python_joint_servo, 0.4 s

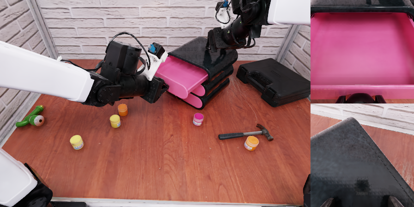R joints 15 105 90 -29 0 0, 501 -168 201, 69 19 -70, 26 -97 0, 56. L joints -38 85 42 14 3 3, 334 29 152, 66 -59 -48, -67 -74 0, 31. Camera -128 33 502, 73 2 -68, 2 -100 -1
right.servo_j([0.258, 1.838, 1.572, -0.499, -0.004, 0.001])
right.gripper.move(0.056)
left.servo_j([-0.657, 1.483, 0.742, 0.253, 0.058, 0.045])
left.gripper.move(0.031)

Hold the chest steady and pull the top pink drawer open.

right.servo_j([0.259, 1.846, 1.545, -0.546, 0.006, 0.005])
left.servo_j([-0.647, 1.407, 0.670, 0.249, 0.073, 0.053])
left.gripper.move(0.022)
